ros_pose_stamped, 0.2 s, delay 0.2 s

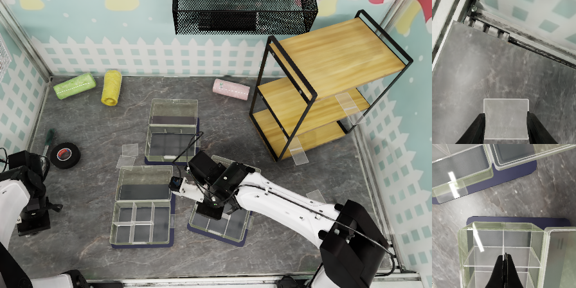R 227 -10 81, 8 24 -97, 96 -29 1, 1. L 181 452 65, -16 39 -91, 92 40 1, 47. Camera -5 -3 863, 47 -5 -88, -2 -100 4
right_pose: {position: {x: 0.2267, y: -0.0103, z: 0.0806}, orientation: {x: -0.795, y: -0.593, z: -0.106, w: 0.074}}
right_gripper: {position: 0.0007}
left_pose: {position: {x: 0.1808, y: 0.4521, z: 0.0649}, orientation: {x: -0.532, y: -0.818, z: -0.124, w: 0.179}}
left_gripper: {position: 0.0472}

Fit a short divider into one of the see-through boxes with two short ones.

right_pose: {position: {x: 0.2268, y: -0.0102, z: 0.0690}, orientation: {x: -0.795, y: -0.592, z: -0.108, w: 0.076}}
right_gripper: {position: 0.0000}
left_pose: {position: {x: 0.1806, y: 0.4520, z: 0.0649}, orientation: {x: -0.532, y: -0.818, z: -0.123, w: 0.180}}
left_gripper: {position: 0.0436}
